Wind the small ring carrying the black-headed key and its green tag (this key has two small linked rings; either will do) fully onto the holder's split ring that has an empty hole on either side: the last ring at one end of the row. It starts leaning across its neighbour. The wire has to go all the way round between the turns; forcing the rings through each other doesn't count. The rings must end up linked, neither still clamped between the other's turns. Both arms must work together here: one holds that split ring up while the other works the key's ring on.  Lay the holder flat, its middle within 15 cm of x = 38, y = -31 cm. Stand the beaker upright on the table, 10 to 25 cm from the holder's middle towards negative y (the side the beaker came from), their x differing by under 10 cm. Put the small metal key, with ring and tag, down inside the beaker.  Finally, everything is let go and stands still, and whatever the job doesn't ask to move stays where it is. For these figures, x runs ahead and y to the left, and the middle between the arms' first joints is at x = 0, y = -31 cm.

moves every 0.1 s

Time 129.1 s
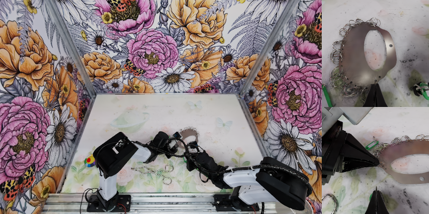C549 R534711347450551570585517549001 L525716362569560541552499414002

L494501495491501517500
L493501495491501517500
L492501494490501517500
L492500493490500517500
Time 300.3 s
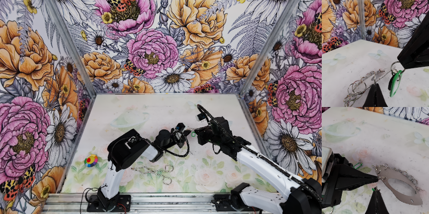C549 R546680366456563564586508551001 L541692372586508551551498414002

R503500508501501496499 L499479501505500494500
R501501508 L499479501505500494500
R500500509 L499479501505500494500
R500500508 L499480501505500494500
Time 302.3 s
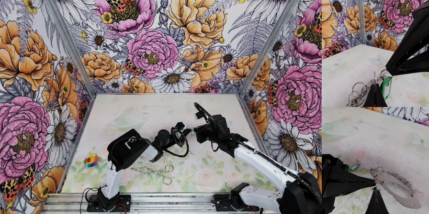C549 R546681369458564564586506551001 L542688372586503551551498414002

R501498503 L498494500
R501498502 L498494501
R501499502 L499494501
R501499502 L499494500
L499494500
L499494500
L499494500
L499494500
L499495500
L499495500
L499495500
L499495500
L499495500
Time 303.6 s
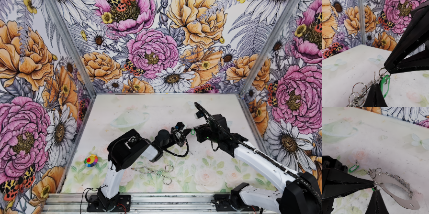C549 R546680369458563565586505550001 L542688372586502551551498414002

L499495500
L499495500
L499496500
hold
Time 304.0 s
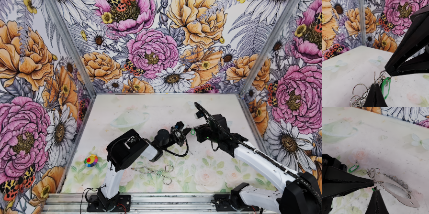C549 R546680369458563565586505550001 L541686373586501551551499414002

hold
hold
hold
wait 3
R500500501500498500499
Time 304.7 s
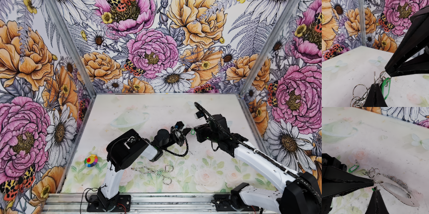C549 R546680370458563565586505550001 L541686373586501551551499414002

R499499502500496500499
R498498503501495499499
R496497502501493500499
R494498500500493500499
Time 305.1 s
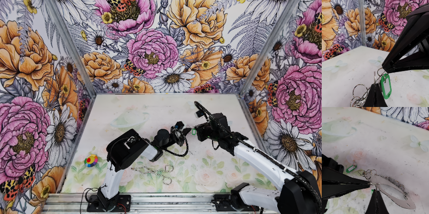C549 R547680371458563565585503552001 L541686373586501551551499414002

R494498500500495501499
R493499500500496501499
R494499500500497501499
R493498501500497501499
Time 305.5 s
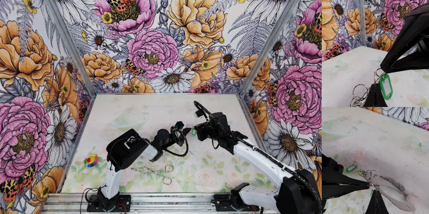C549 R547681372458564564585502553001 L541686373586501551551499414002

R493497502500497502499
R493497501500497502499 L501502499
R494497500500497502499 L501501498
R495496499500498502499 L501501498
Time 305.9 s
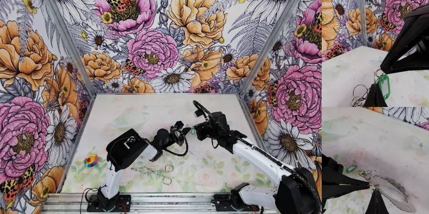C549 R546681372457564564584503554001 L541686373585501552552499415002

R495496499500498502499 L501501498
R495496499 L501501498
R495496500 L501501498
R495496500
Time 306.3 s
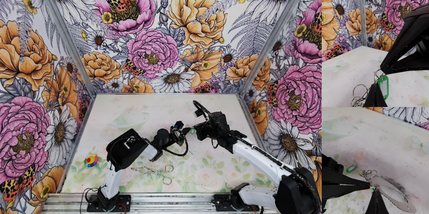C549 R546681372457564563584503554001 L541686373585501552552499415002

R496496499
R496496499
R496496499
R496496499
R496496499
R496496499
R496496499
R496496499
R497496500
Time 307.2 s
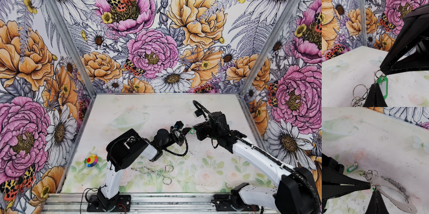C549 R546681372457564563584503555001 L541686373585501552552499415002

R497496500
R498496500
R499497501
R499497501
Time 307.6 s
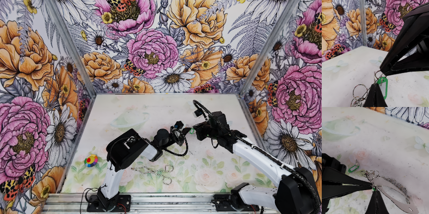C549 R545681372455564562583504556001 L541686373585501552552499415002

R499498501
R500498501
R500498501
R501498501
R501499501
R501498502
R500498501
R499498501
R498498500
R498497500
R499497501
R499497501
R499497501
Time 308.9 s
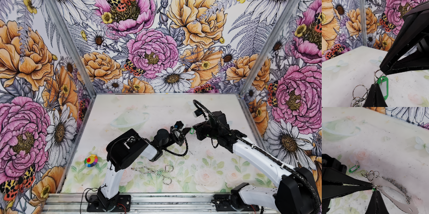C549 R545680372455564562583504556001 L541686373585501552552499415002

R499498501
R499498501
R499498501
R499498501
R499498501
R499498501
R499498501
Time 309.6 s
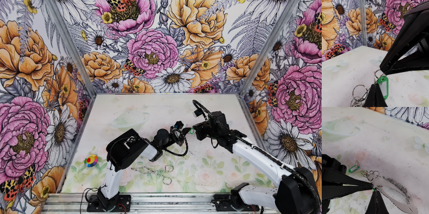C549 R545680372456564563583504555001 L541686373585501552552499415002

R499498501
R499498501
R499498501
R499498501
R499498501
R499498501
R499498501
R499498501
R499498501
R499498501
R499498501
R499498500
R499498500
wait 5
R499498500
R499498499
R498497499
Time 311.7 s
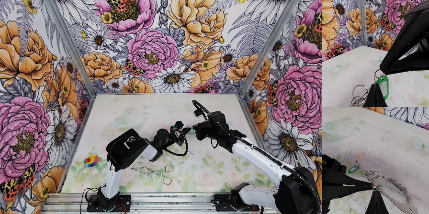C549 R545680372456564563584504554001 L540686373585501552552499415002

R498497498
R498497498
R498497498
R498497498
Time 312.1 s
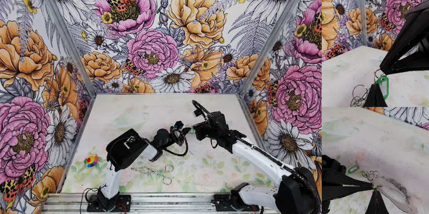C549 R545680372457564563584503554001 L540686373585501552552499415002

R498497498
R498498498
R498498499
R499499499
R499499499
R499499499
R499499499
R499499499
R499499499
R499498499
R499499499
R499499499
R499499499
hold
R499499499
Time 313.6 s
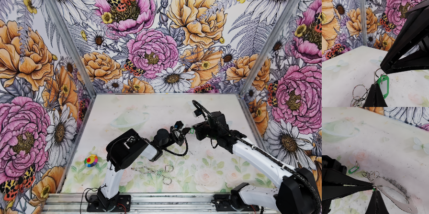C549 R544679372456563564584503554001 L540686373585501552552499415002

hold
R499502499
R505511498497501497499 L497499505
R508516497496502496499 L493499510501496500500
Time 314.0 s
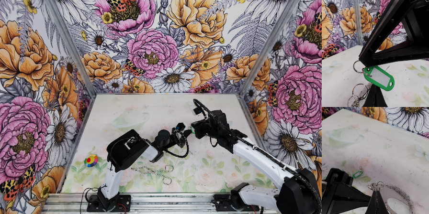C549 R542675373452559565582505557001 L543687370588502548548498412002

R509516497495503496499 L493499510501496500500
R509517497495503496499 L493499510501496500500
R510518496495503495499 L493499510501495500500
R510518496495503495499 L493499511501495500500
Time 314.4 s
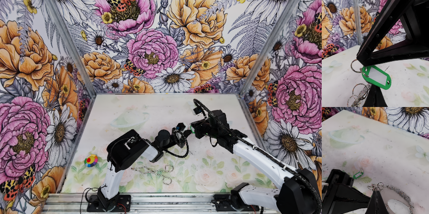C549 R541675373451558565582505557001 L543687370588502547547498412002

R510518496495503495499 L493499511501495500500
R510518496495503495499 L493498511501495499500
R510518496495503495499 L493499511501495500500
R510518496495503495499 L493499511501495500500
R510518496495503495499 L493498511501495500500
R510518496495503495499 L493499511501495500500
R512518494495503495499 L493499511501495500500
R513516491495503495499 L493498511501495499500
R514515489495502496499 L493498511501495499500
R513512488496502496499 L493498511501495499500
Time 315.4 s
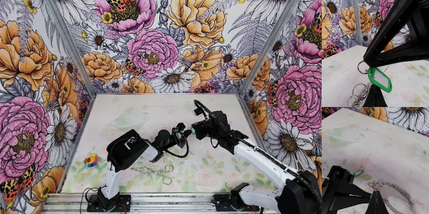C549 R542675371452559564582505557001 L543687370588502547547498412002

R513512489496502496499 L493498511501495499500
R514513489496502496499 L493498511501495499500
R514514490496502496499 L493498510501495499500
R514514491496502496499 L494498509501496499500
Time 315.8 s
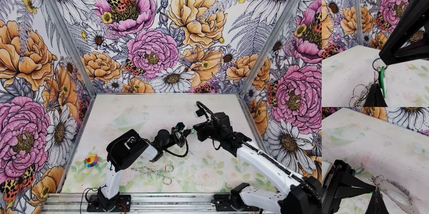C549 R544674368452560564582505557001 L542687371588502548548498412002

R512514492496502497499 L496498506501497499500
R511515494496501497499 L497499505
R510516495496501496499 L498499504
R508516496496501496499 L498499504
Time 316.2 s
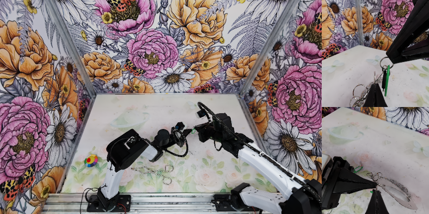C549 R546675368453560565582504556001 L542687371587502549549498413002

R507516496496501497499 L498499504
R507516496496501497499 L498499504
R506516497497501497499 L498499504
R505514498497501497499 L498499504
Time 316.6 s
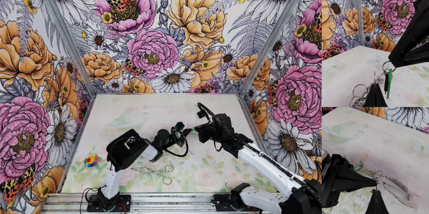C549 R546676367453561564582504556001 L542686372587501550550499413002

R505514499497501498499 L498500503
R504512501498501498499 L499501502
R503513503498501498499
R502513504498501498499 L500502501
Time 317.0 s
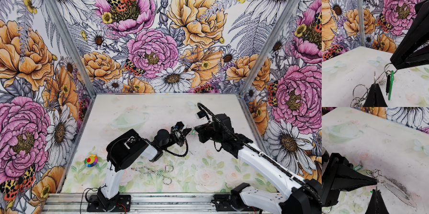C549 R546676367453561564582504556001 L541686372586501550550499414002

R501513505497501498499 L500502501
R501513506497501497499 L500502501
R500512507498501498499 L500502501
R500508508
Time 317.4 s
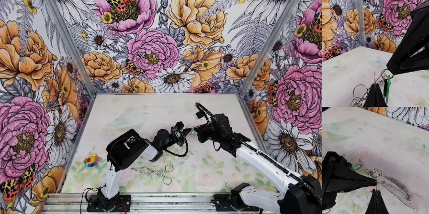C549 R545678368454562563582505556001 L541686372586501550550499414002

R500505507
R501505505
R501504505
R501504504
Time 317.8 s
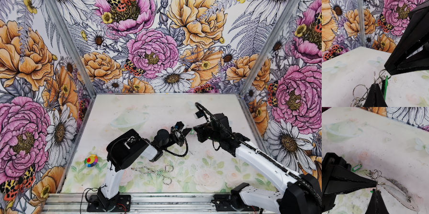C549 R545678369453562563582505556001 L541686372586500550550499414002

R502505504
R502505504
R502505504
R502505504
R502505504
R502504503
